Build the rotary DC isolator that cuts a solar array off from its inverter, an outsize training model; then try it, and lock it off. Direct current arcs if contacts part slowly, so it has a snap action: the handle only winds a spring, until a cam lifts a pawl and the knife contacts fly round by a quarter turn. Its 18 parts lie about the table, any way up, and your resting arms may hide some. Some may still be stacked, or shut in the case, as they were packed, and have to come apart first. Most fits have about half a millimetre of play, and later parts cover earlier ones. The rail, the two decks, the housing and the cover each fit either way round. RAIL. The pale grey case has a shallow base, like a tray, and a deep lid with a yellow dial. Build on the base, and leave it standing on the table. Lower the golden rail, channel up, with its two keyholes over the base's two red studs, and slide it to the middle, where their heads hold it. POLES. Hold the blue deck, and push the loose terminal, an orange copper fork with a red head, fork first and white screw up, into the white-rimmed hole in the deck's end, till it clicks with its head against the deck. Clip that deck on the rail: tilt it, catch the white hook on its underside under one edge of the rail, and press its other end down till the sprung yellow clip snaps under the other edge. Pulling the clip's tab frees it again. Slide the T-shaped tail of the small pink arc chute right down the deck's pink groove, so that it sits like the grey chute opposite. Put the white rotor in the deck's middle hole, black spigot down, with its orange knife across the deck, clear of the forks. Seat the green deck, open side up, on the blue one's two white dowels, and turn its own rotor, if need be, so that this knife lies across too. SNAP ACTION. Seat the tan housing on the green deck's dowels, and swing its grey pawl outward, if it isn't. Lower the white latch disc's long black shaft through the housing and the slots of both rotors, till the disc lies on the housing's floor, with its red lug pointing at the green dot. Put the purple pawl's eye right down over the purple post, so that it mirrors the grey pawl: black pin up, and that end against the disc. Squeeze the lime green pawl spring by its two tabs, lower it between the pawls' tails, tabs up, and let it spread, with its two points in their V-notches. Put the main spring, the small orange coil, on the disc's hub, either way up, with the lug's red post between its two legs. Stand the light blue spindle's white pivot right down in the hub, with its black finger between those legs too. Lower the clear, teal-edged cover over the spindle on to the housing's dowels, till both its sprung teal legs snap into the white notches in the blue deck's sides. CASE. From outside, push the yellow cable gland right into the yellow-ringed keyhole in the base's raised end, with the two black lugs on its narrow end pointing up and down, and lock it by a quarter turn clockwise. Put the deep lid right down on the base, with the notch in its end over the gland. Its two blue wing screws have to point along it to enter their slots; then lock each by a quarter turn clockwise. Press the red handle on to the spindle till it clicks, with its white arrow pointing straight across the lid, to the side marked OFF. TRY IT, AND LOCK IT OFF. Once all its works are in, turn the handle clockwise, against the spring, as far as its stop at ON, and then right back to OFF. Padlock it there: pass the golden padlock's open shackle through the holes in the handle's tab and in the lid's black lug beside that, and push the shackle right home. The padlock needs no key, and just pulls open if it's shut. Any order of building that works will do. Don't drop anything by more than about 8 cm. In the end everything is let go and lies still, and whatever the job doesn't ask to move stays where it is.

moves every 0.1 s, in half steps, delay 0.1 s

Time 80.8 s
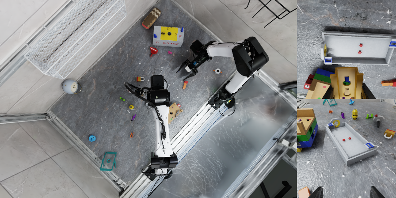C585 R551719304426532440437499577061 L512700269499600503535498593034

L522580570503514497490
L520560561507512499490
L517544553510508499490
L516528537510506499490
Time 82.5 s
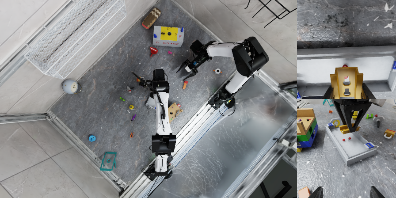C585 R551719304426532440437499577061 L515720279500600501543499590034

L496504501501498504490
L493508501504498507490
L490512498504498510490
L489508497505498511490
L489498500505498511490
L489490503508496512490
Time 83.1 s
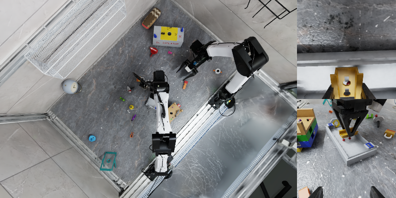C585 R551719304426532440437499577061 L515725278498600499544501590034

L490482504510496510490
L491478503508496509490
L491470505508496506490
L493470507508496506490
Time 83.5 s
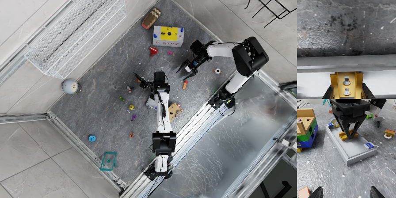C585 R551719304426532440437499577061 L514727277496600499544502590034

L493470507510496505490
L493470507508496506490
L493470504507496504490
L494474506507498504490
L493480504506498503490
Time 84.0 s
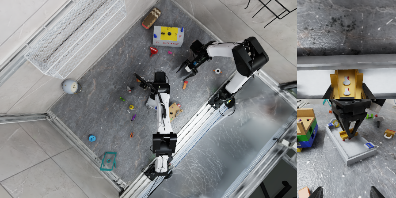C585 R551719304426532440437499577061 L514725278494600501543501590034

L494488503
hold
L501506499
L501506499
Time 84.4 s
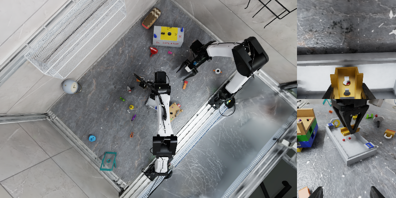C585 R551719304426532440437499577061 L513722278493600504542500591034

L501506499
L501506499
L501506499
L501506499
L501506499
L501506499
L503506497
L500508500
L497510500500498497490
L497514503
L499516501
L499516501
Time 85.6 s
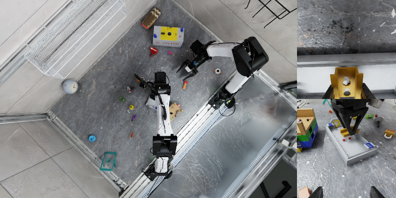C585 R551719304426532440437499577061 L514724278493600504542499591034

L497518500
L497516500
L497514500
L497514500
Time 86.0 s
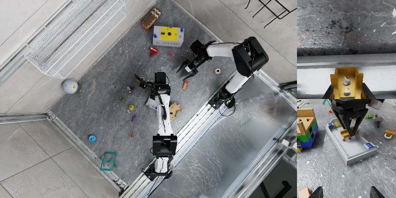C585 R551719304426532440437499577061 L514724278493600504542499591034

L497514500
L497514500
L497514500
L497514500
L497514500
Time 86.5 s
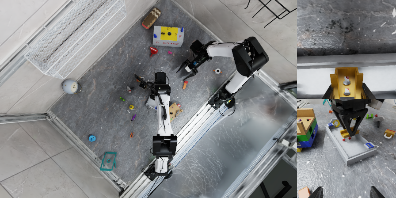C585 R551719304426532440437499577061 L514724278493600505542499591034

L497514500
L497514500
L497514500
L497514500
L497514500
L501506499497500497490
L506498497
L504490499
L504480499
L506474500
L506468503
L504472504
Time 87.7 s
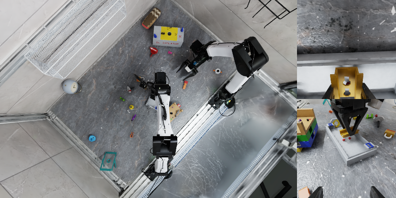C585 R551719304426532440437499577061 L514723278495600505542498591034

L503482500
L499496496
L494502494496500501490
L494502497
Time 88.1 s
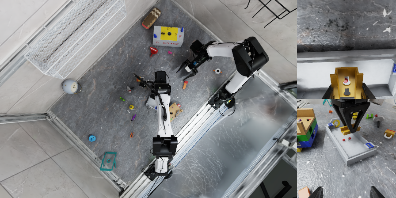C585 R551719304426532440437499577061 L514721279495600505542497591034

L492508494
L492512491
L492512491
L494504494
L496496501
L499494501
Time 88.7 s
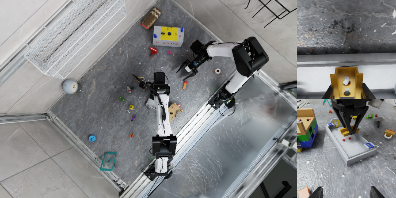C585 R551719304426532440437499577061 L513723278495600504541498591034

L497494500
L499494499
L497494500
L497494500
L497494500
L497494500
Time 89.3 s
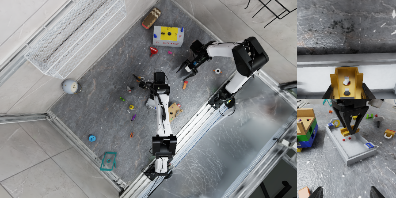C585 R551719304426532440437499577061 L513723278495600504542499591034

hold
hold
hold
hold
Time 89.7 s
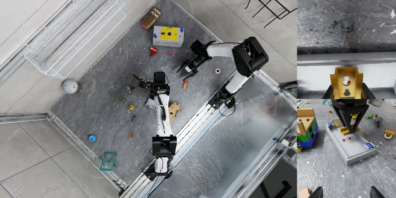C585 R551719304426532440437499577061 L513722278495600504542499591034

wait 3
L500494500
L499488499501500499490
L500494497
L502502496
L502504496
